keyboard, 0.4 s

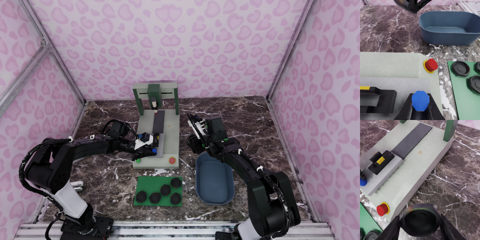R 33 755 485, -50 68 53, 79 12 59, 51. L -149 804 457, 88 48 1, 1 0 -100, 19. Camera 898, -3 78 62, 100 3 0

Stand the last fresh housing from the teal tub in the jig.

R> a25 r4 w9 i5 q13 j8 x13 L> x6
